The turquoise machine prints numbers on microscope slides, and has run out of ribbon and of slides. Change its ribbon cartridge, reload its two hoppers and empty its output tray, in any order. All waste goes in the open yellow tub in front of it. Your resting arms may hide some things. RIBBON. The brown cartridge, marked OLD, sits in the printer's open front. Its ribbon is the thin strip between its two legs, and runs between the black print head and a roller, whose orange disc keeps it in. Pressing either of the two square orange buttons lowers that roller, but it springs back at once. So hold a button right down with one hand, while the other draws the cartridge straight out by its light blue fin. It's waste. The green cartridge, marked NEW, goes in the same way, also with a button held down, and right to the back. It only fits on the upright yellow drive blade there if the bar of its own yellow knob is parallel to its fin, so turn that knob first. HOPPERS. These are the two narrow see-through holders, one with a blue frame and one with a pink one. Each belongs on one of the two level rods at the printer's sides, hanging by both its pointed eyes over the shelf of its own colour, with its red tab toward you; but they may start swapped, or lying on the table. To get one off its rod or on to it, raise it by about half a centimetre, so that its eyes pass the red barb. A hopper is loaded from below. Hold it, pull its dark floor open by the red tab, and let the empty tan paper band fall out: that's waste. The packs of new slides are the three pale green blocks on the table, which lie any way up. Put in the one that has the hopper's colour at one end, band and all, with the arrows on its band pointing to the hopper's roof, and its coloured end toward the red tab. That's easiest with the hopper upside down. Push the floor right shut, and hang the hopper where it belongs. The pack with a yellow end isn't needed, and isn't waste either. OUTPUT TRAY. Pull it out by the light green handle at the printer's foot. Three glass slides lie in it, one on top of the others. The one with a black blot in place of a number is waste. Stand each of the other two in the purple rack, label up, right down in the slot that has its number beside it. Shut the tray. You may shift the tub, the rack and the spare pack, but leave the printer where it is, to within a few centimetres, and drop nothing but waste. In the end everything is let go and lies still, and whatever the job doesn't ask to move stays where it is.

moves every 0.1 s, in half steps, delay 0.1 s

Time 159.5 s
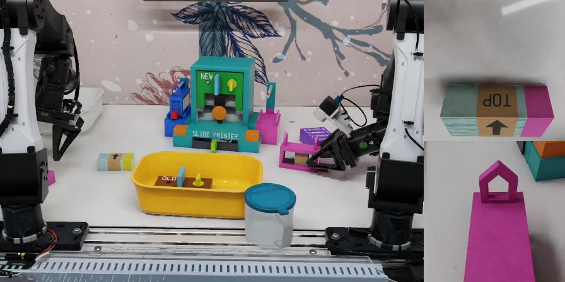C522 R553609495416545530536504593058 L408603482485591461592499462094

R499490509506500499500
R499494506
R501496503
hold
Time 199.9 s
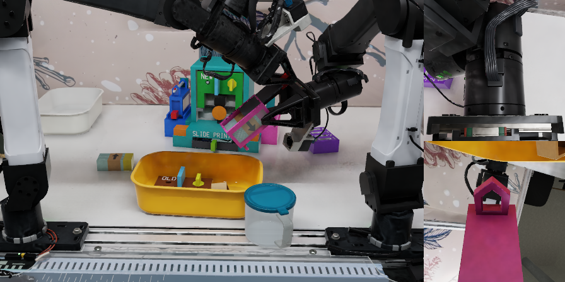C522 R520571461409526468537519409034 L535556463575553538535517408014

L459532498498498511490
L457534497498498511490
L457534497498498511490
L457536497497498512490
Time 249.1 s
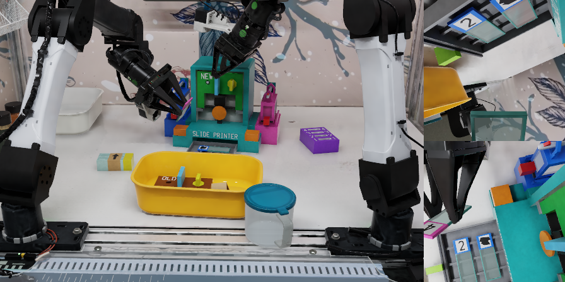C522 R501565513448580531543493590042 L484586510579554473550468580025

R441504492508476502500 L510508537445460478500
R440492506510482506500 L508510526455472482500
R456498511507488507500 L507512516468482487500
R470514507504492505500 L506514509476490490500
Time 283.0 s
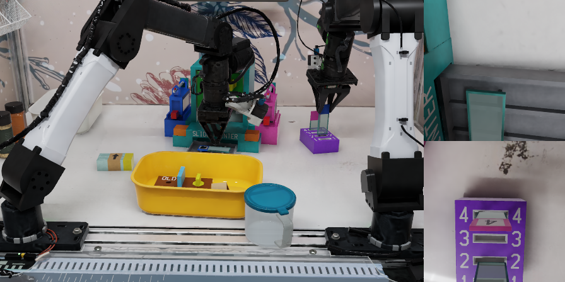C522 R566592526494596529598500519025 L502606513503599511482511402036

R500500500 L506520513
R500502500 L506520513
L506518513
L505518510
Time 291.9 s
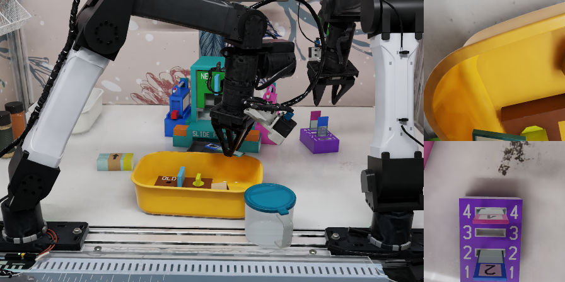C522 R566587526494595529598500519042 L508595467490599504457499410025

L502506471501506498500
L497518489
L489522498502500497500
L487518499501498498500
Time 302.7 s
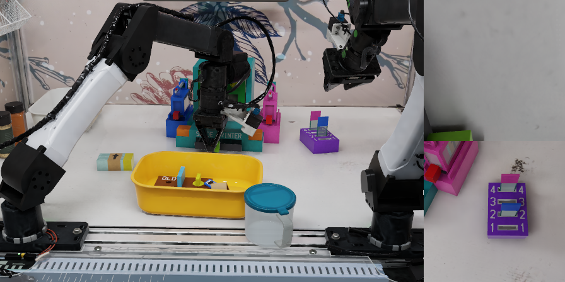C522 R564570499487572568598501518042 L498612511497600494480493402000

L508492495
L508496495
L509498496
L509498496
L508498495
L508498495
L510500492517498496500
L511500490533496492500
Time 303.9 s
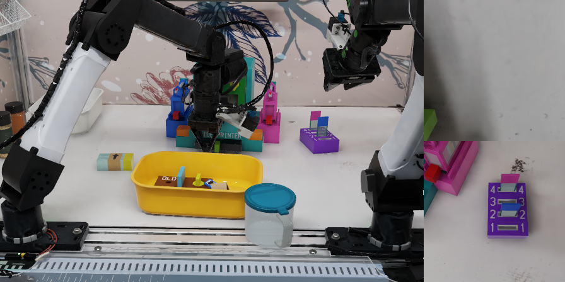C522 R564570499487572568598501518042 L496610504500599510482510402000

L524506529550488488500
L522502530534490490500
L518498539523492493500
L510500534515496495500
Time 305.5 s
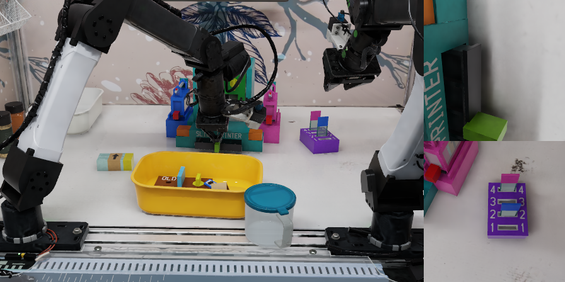C522 R564570499487572568598501518042 L502606513509593536491536407000

L496534521499502509500
L496534521498502508500
L496532521498502508500
L497534520498502508500
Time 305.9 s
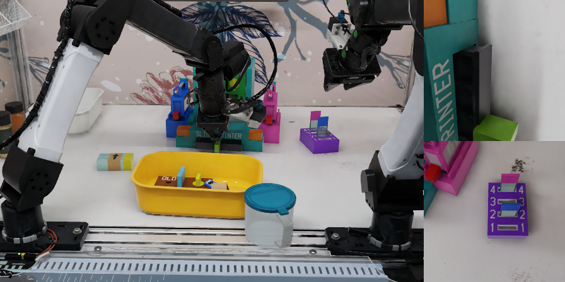C522 R564570499487572568598501518042 L502606515509593536491537407000

L495534516498502508500
L495536509496502510500
L494536506496502510500
L495534509498502508500
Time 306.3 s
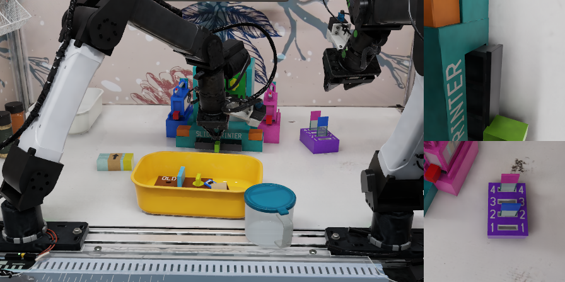C522 R564570499487572568598501518042 L502606516509593536491537407000

L496534507498502508500
L494530506499502506500
L497518505
L498514503
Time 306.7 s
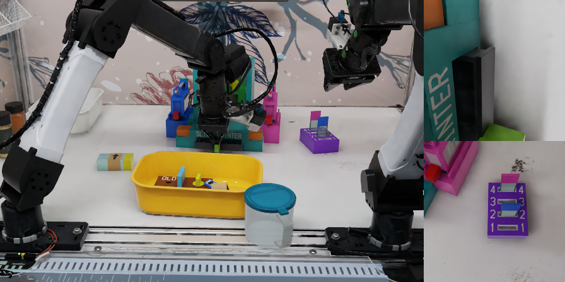C522 R564570499487572568598501518042 L502609517507594535489535407000

L496514502
L497512501
L497512501
L497512498
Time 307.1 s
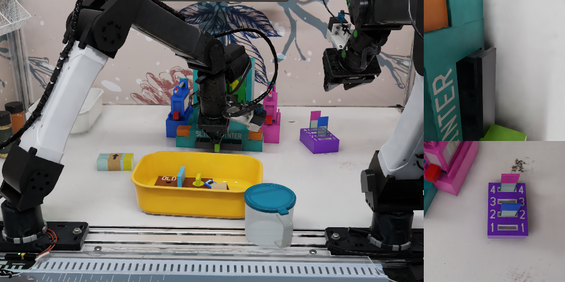C522 R564570499487572568598501518042 L502609518507593536489536408000

L496512495
L496512495
L496512495
L492492486
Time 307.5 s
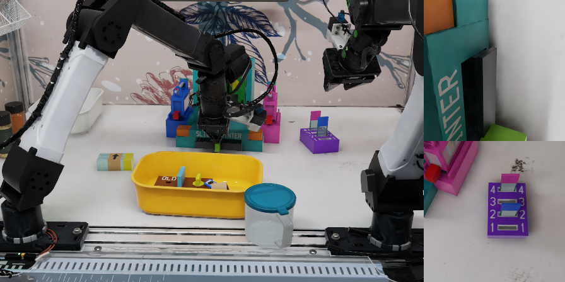C522 R564570499487572568598501518042 L502609518507593537489537408000

L490472478
L489476465
L487478452
L484482441
L485484437
L492492448
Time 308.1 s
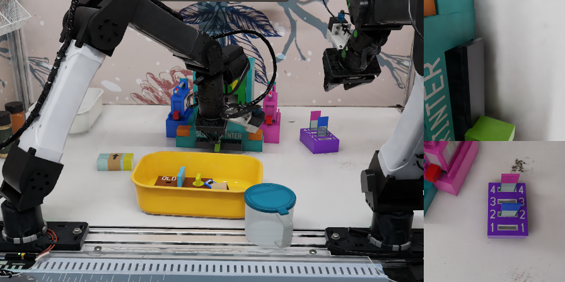C522 R564570499487572568598501518042 L501609516506593537489537408000

L499494467
L507484485503498495500
L511486493505498491500
L513480494505498491500
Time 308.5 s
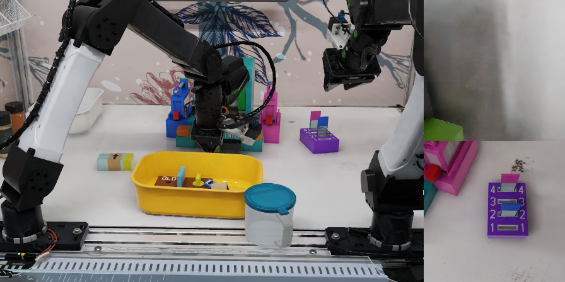C522 R564570499487572568598501518042 L498614510502595533487533406000

L511478493505498491500
L513474494505498491500
L511474493504498493500
L513472498504498493500
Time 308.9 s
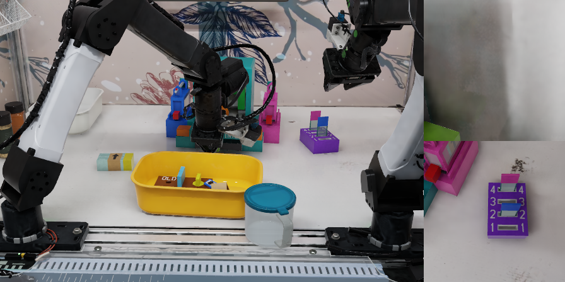C522 R564570499487572568598501518042 L498615510503594533487533407000

L513472506504498493500
L514472511504498493500
L516472517504498493500
L517470522507498493500
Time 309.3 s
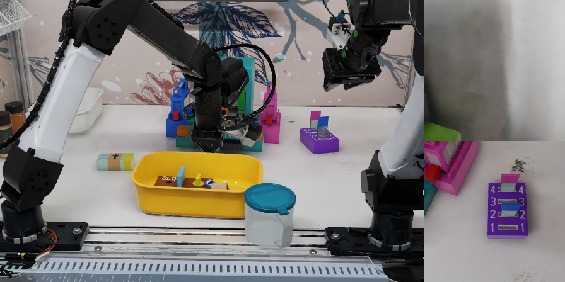C522 R564570499487572568598501518042 L498614511504594533487534407000

L517472522507498493500
L511474523509498494500
L511474528509496494500
L511470532511496493500
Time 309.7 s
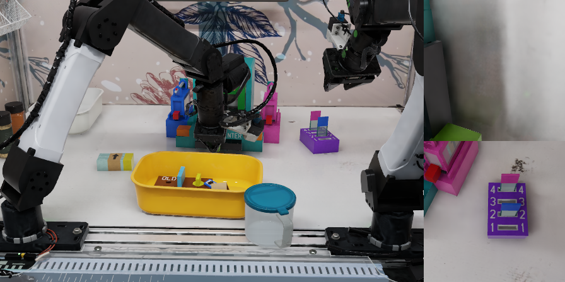C522 R564570499487572568598501518042 L500612513505593535488536407000

L511468535514496492500
L510468534514496492500
L510466534514496492500
L510468534513496494500
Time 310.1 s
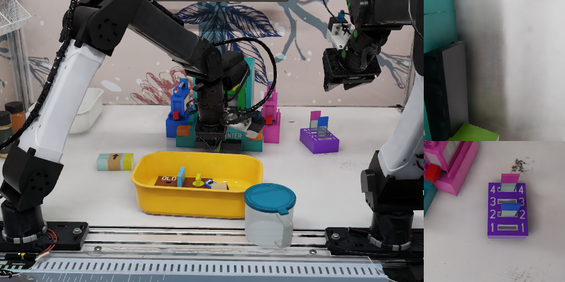C522 R564570499487572568598501518042 L500612515506593537490538408000

L511468532514496492500
L511468532513496494500
L510468530513496494500
L509468531513496494500
L510468530513498494500
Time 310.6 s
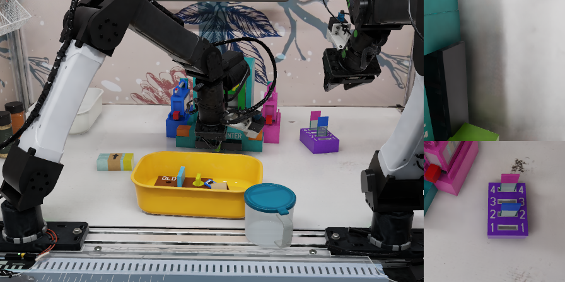C522 R564570499487572568598501518042 L500611515506592537490538408000

L509470527513498494500
L509472527511498493500
L508472526511498493500
L509474524511498493500
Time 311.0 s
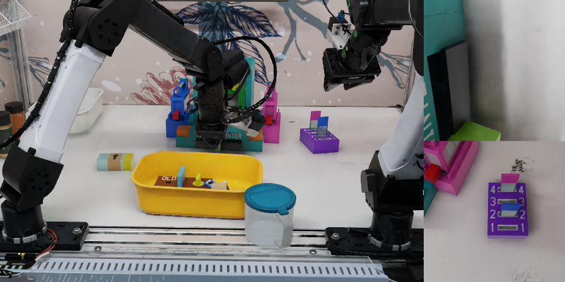C522 R564570499487572568598501518042 L500611515506592538490538408000

L509476524511498493500
L509476524511498493500
L501482491504498498534
L490490459494498501534
L479490447493498507523
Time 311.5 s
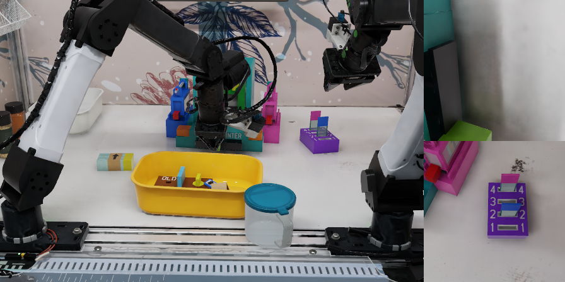C522 R564570499487572568598501518042 L500612513505594534488535407022

L470486446496494510500
L482450445503490499500
L499420443506486490500
L495422436505472480500
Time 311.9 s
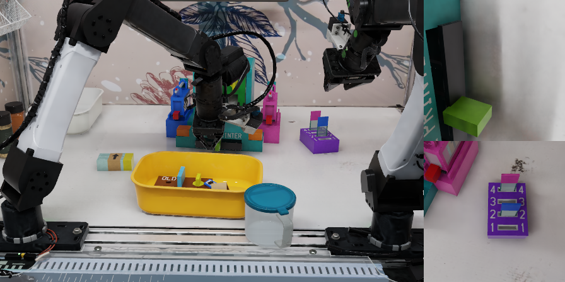C522 R564570499487572568598501518042 L499606513504591540493540409033

L482438430504460474500
L459452421503446464500
L446458415504436455500
L446450413506434445500
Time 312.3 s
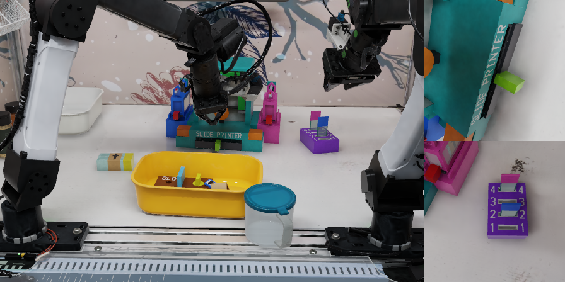C522 R564570499487572568598501518042 L498590509511584553520550416033

L452436417510432434500
L454438422510436426500
L452444426509438421500
L452456429504444420500
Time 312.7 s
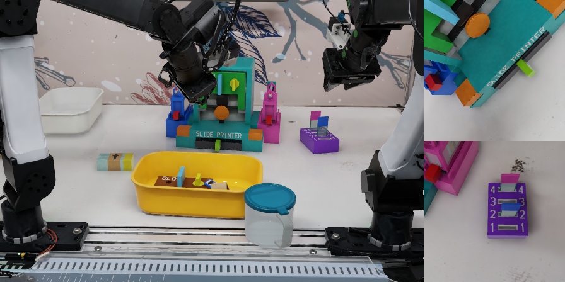C522 R564570499487572568598501518042 L491574501520571568562544435033

L454462430502452419500
L461474434498462426500
L466486437496470434500
L476502448492482453500
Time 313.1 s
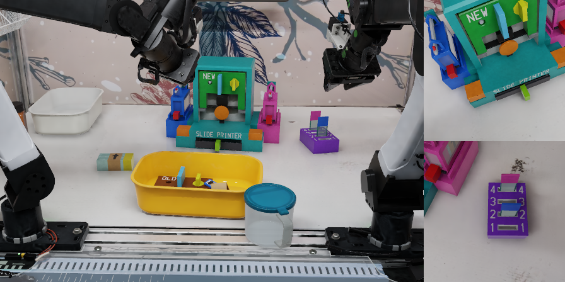C522 R564570499487572568598501518042 L485561494530553580589515457033

L481518455488492469500
L487536464487498487500
L494548468487504499500
L497556470486506508500
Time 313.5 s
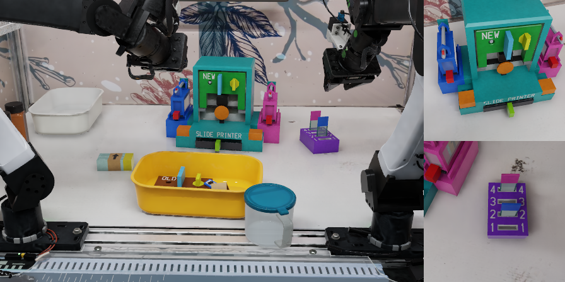C522 R564570499487572568598501518042 L482555491534544583594495465033

L499558471487508511500
L499556471485508512500
L499556471487510513500
L497550475488508512500
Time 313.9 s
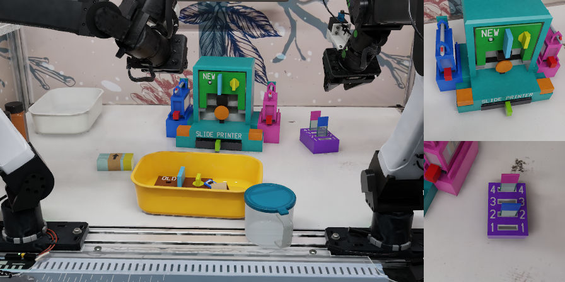C522 R564570499487572568598501518042 L482556490534545583594494465033

L497536482490506508500
L498518487492504505500
L501506494
L502500497
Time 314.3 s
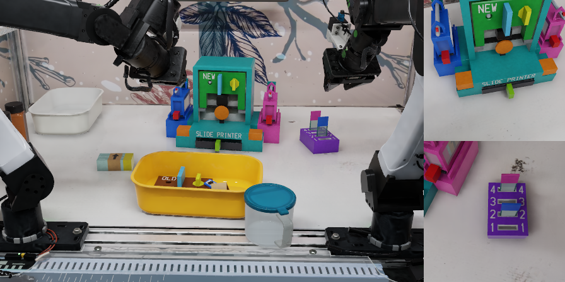C522 R564570499487572568598501518042 L482562488534550580593496463033

L501496498
L503494499
L502492501
L502492501
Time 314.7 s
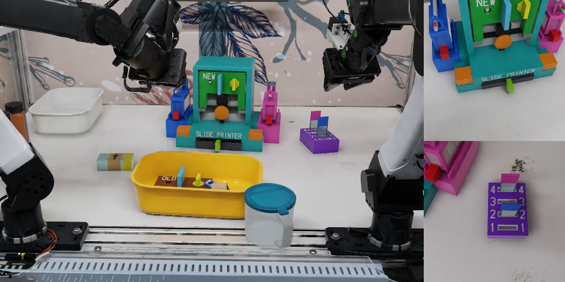C522 R564570499487572568598501518042 L481563487534551579593497463033

L501492503
L501492503
L501494503
L501492503
L501494503
L501496503
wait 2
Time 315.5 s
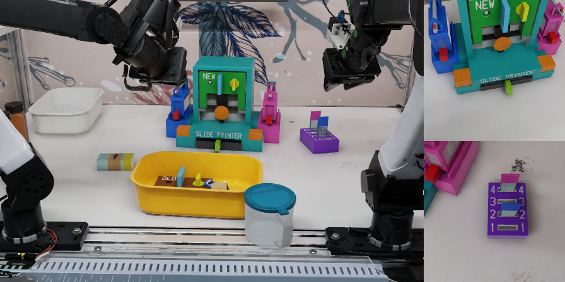C522 R564570499487572568598501518042 L482562487534551579593496463033

hold
hold
hold
hold
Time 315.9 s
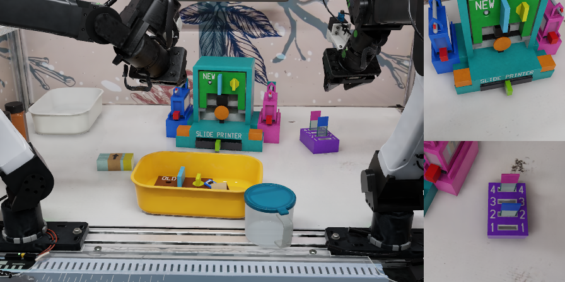C522 R564570499487572568598501518042 L482562487534551579593496463033

hold
hold
hold
hold
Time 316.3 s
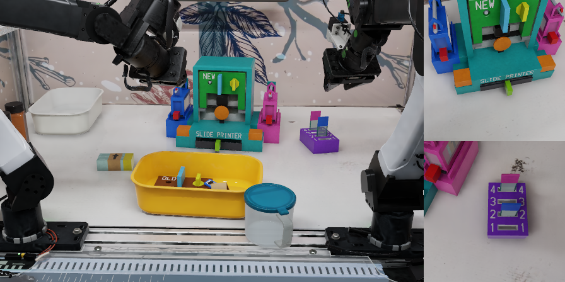C522 R564570499487572568598501518042 L482562487534551579593496463033

hold
hold
hold
hold
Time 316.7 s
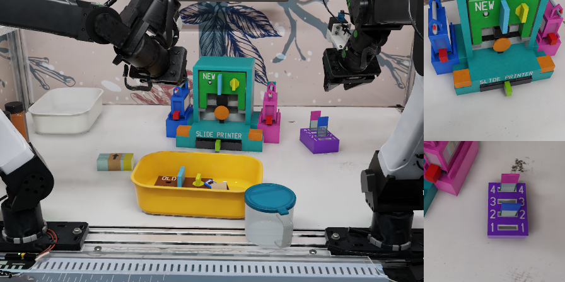C522 R564570499487572568598501518042 L482562487534550579593496463033

done
